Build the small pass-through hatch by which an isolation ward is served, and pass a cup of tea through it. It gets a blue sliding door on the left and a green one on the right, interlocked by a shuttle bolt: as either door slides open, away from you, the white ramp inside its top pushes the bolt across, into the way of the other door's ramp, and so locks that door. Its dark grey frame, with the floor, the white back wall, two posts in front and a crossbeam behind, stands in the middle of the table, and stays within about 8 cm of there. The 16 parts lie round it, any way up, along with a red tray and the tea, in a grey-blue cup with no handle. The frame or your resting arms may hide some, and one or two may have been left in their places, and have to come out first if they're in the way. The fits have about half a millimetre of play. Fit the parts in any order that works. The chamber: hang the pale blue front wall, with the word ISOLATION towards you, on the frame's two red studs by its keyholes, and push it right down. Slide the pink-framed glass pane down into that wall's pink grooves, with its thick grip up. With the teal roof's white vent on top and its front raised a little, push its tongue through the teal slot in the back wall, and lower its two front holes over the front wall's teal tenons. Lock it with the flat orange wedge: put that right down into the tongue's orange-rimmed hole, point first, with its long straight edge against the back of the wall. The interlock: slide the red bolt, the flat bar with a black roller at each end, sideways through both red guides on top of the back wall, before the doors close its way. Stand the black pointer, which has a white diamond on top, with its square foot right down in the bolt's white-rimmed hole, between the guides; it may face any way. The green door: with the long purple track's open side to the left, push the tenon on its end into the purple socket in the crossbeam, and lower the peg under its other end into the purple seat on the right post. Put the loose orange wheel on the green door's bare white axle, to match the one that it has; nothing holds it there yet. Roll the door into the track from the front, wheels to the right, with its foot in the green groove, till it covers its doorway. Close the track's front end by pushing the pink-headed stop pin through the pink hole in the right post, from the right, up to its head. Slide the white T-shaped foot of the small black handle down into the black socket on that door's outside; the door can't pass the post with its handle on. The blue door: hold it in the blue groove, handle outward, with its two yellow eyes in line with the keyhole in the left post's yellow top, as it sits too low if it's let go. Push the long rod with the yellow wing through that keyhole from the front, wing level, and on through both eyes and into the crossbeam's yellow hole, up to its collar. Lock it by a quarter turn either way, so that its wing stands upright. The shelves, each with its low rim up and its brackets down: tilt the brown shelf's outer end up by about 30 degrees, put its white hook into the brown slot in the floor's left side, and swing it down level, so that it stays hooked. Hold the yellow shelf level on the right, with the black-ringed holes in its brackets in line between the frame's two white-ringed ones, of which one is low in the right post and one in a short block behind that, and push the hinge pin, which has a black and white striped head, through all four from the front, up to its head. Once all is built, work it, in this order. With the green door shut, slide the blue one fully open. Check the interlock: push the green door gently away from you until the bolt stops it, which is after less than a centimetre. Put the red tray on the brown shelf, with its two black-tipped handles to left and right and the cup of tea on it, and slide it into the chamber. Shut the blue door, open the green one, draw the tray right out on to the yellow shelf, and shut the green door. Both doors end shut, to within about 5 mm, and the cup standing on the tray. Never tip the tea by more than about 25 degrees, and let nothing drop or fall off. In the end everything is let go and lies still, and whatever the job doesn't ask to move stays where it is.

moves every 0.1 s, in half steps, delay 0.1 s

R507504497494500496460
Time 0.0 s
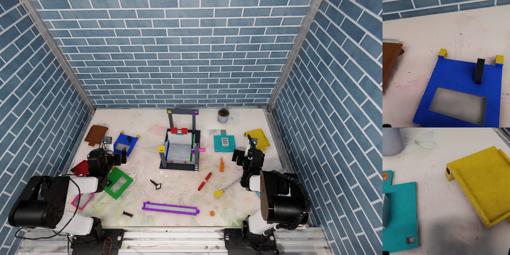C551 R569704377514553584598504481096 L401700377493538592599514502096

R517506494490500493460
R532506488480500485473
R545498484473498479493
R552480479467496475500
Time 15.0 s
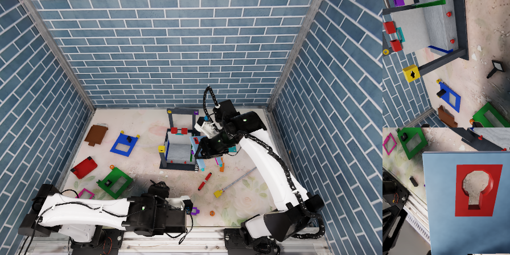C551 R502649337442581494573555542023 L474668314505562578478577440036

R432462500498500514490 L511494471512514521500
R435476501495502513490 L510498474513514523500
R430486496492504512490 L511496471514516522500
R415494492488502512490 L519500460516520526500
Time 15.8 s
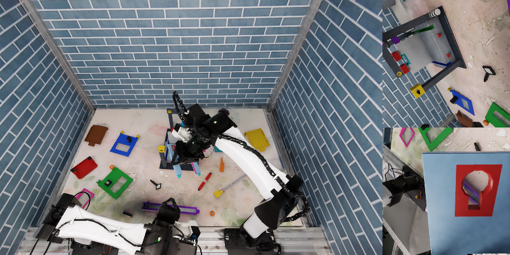C551 R482653332441578479571563531023 L482672301510559580456574450036

R443516491487502506490 L510500478514516522500
R450524487485504505490 L505496491515512519500
R452530482481504502490 L501492502514510516500
R447540476476502500490 L501492502516510515500
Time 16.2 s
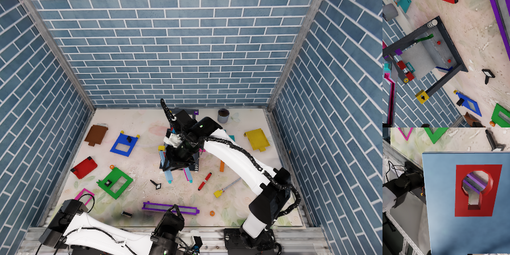C551 R474661328443576469573564523023 L484675296512558581448573455036

R446540467475500498490 L499492503513510514500
R456528470478502499490 L499492503512508512500
R463514473482502504490 L498492505511506510500
R468504477486502504490 L496492506511504510500
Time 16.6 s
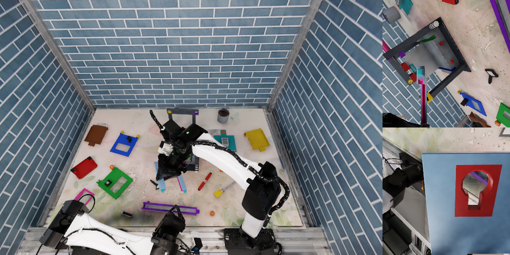C551 R468668322446574460576563515023 L485675296512557581446572457036

R472504482489502505490 L496492506510504508500
R478500490494500505490 L495492504510502508500
R481496491494500505490 L495492504509502509500
R482492490495500504490 L495494502506502508500
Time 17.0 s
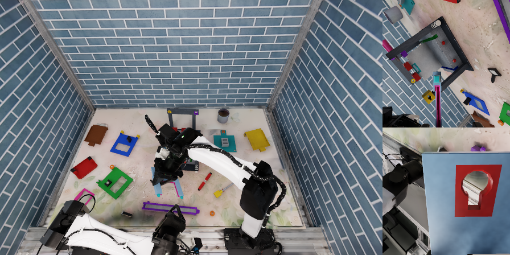C551 R466670319447573456577563510023 L485675297512555583443572460036

R481490487496498506490 L496494502
R481488487496498506490 L496494502
R479486488496498506490 L498496501
R481488491496500506490
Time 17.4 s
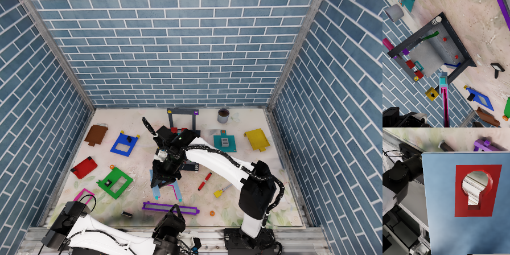C551 R464670317448572454578562509023 L484674297511554584442572462036

R485486496499500507490
R487482501501500508490
R488482503501498508490
R490484502501498508490
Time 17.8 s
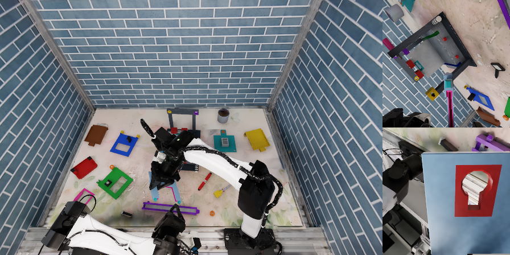C551 R464670316448571453578562508023 L484674297511554584441571462036

R490484502504498509490
R491484504504498509490
R491484504503498507490
R495486502502500505490
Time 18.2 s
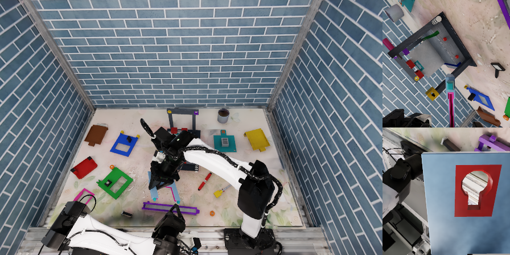C551 R463670316447570452577564508023 L484674297511554584441571462036

R497490503
hold
hold
hold
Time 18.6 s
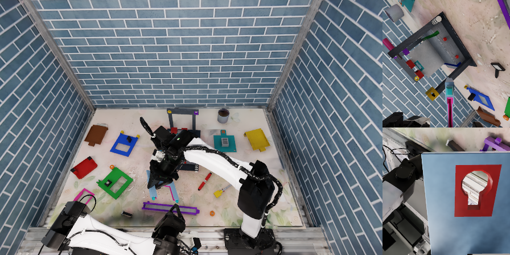C551 R462669316446570453576565508023 L484674297511554584441571462036

L501506513
L503514525498498496500
L503524540
L501532550
L504534547
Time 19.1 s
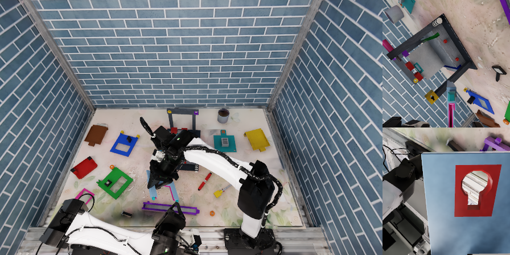C551 R462669316446570453576565508023 L484676301511555583443572460036

L507524530
L509520525
L506516524
L503516527
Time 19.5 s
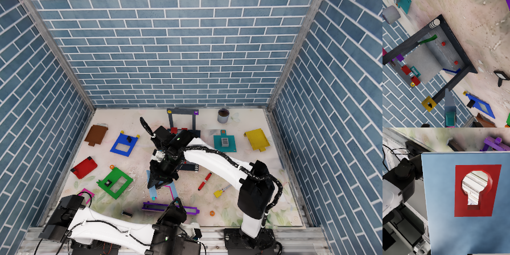C551 R462669316446570453576565508023 L485679305512556582442571460036

L501514526
L501512522
L501514522
L499514522
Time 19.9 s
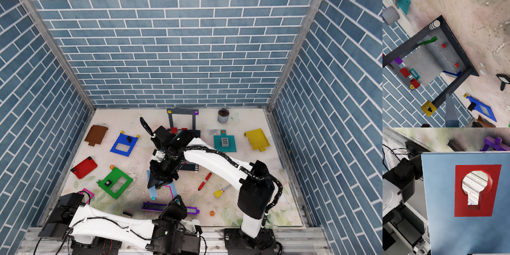C551 R462669316446570453576565508023 L486681307512556582442571460036

L499514522
L497510519
L499506512
L496504511
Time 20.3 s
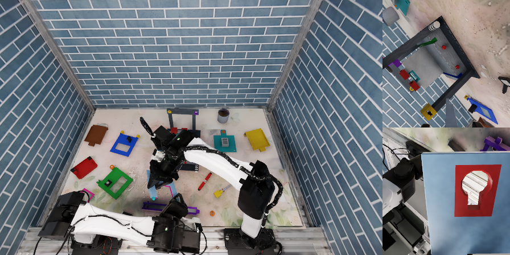C551 R462668316446569453576565508023 L486682309512556582442571460036

L495504509
L493504510
L493506510
L494504507
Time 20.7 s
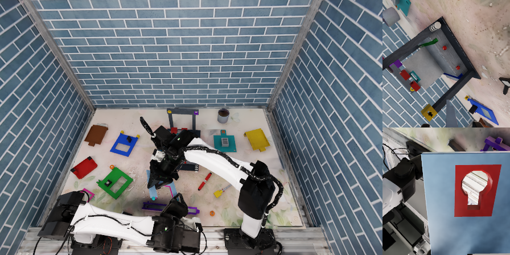C551 R462668316446569453576565508023 L486682310512555583442572461036

L498502505
hold
hold
L500500500499500498464
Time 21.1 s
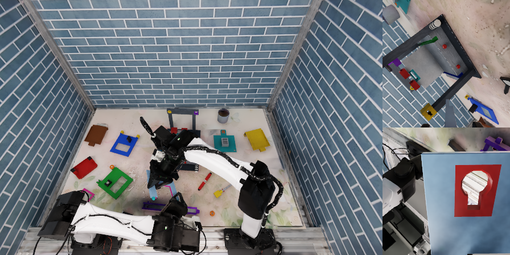C551 R462668316446569453576565508023 L486682310512554583443572461036

L500500500499500498464
L500500500499500498486
L499500498500500500491
L499500498500500500491
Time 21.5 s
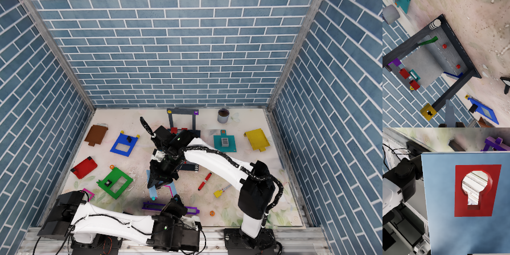C551 R462668316445569453575565508023 L486682310512554583443572461010

L500500500499500498491
hold
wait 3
R502502499500498500515
R501502497500498500515
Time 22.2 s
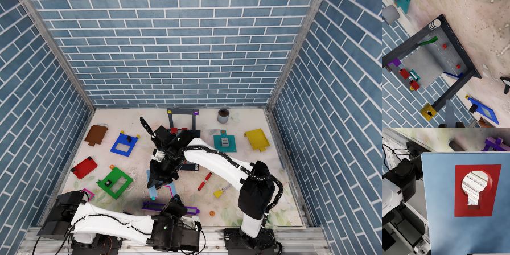C551 R462668317445569453575565509030 L486682310512554583443572461010

R501502497500498500514
hold
hold
hold
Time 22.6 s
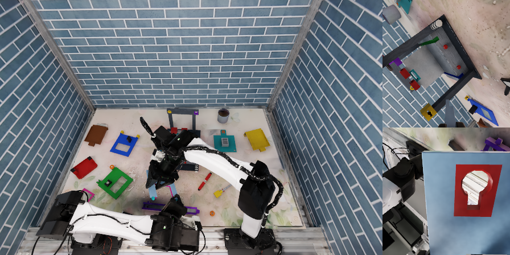C551 R462669316446570453575565509037 L486682310513554583444573461010

R510488508
R521476517499502498500
R535456528
R543436537
R537444527
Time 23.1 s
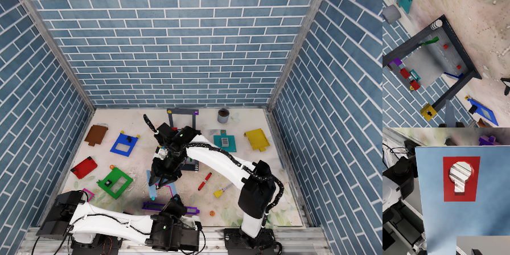C551 R467662321444570455575566509037 L486682310513554583444573461010

R547460522501502502500
R560472521498506501500
R572466529500510504500
R582468526501514508500
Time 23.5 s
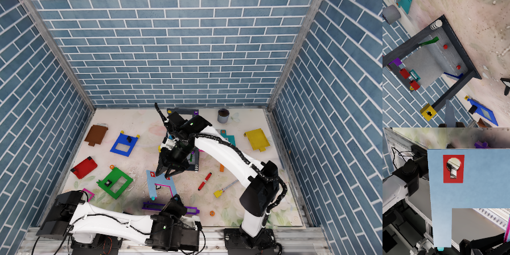C551 R475657326442569457575566506037 L486682310513554583444573461010

R585476519501514508500
R587488513500514504500
R557494509499508503500
R555506510499510503500 L501504502496498502490
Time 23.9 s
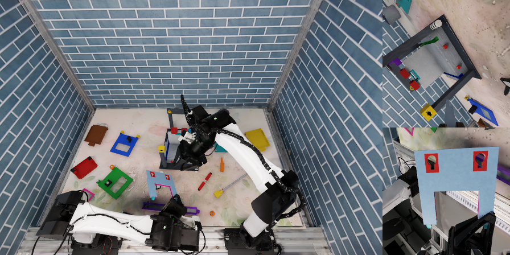C551 R489653330435568465573569500037 L486682310513554583444573461010

R560518510499512503500 L502508505494496501490
R576524514499516503500 L503512507489494500490
R557514514502512504500 L507508506490496498490
R548522513502510505500 L514510507486494493490
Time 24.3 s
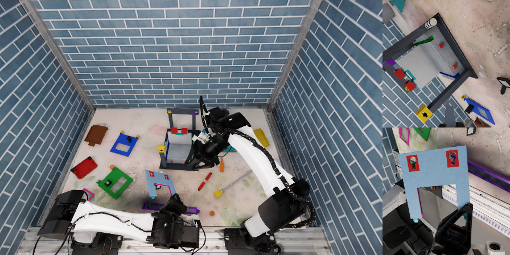C551 R501656332432568472572569493037 L485684312510558581444570457010

R549536515498510505500 L522510510480494489490
R558550522498514505500 L528512514475492487490
R543534522501510506500 L526510508480496489490
R535538524504508509500 L529508507479496488490
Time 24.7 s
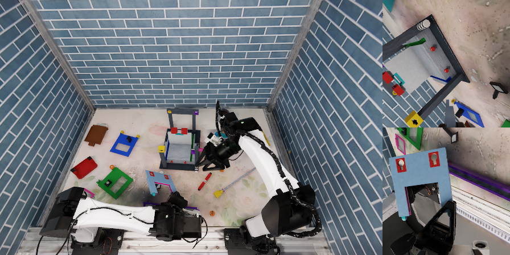C551 R510663334429566475570569485037 L485685315507565576449568447010

R533544529505508511500 L532508508476498487490
R542560534501510513500 L538506516472496482490
R529544531502508510500 L534504511478498486490
R522548534504506514500 L535502510477500484490
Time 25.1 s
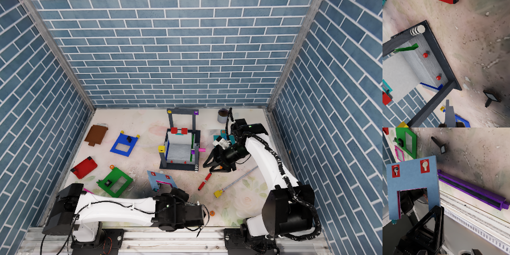C551 R517671337425563481566573482037 L487687318507573568456563436010

R520558539503506516500 L538502511475500483490
R527576545500508520500 L540500521471498480490
R520558539500506515500 L538496516479500483490
R513556543506506519500 L537496514478502481490
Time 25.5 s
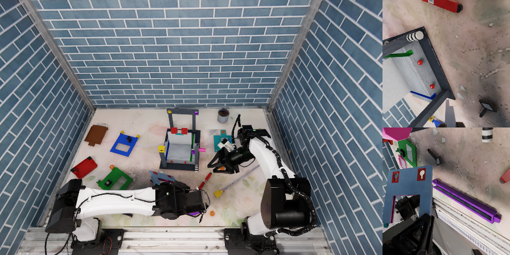C551 R521680341421559484561576478037 L489687322509579560462559428010

R509556549513508523500 L537496514476502480490
R514572555511510528500 L539494524471500476490
R510556546507508521500 L536490521479502479490
R506552552514508527500 L539492522476504476490
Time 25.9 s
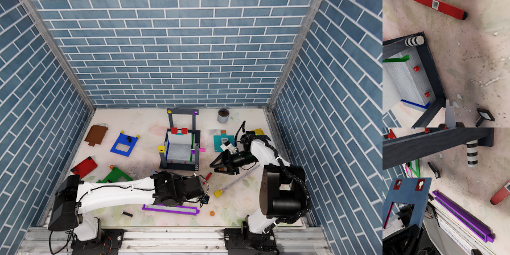C551 R523690346415551489552582478037 L490687327513585551469552420010

R504552557521510532500 L539492524471504474490
R506550552518510529500 L538488527474502472490
R510550551521512532500 L539488533470502468490
R512538551526512534500 L541492532465504466490
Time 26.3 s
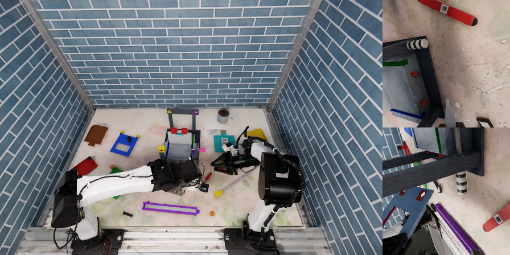C551 R524697352409541497541590483037 L490687332518590540476543413010

R519530542525514530500 L540492535461504463490
R522524530520514526500 L541492536460502461490
R515512518515508518500 L543494527463504462490
R506506513509504511500 L545494517466506463490
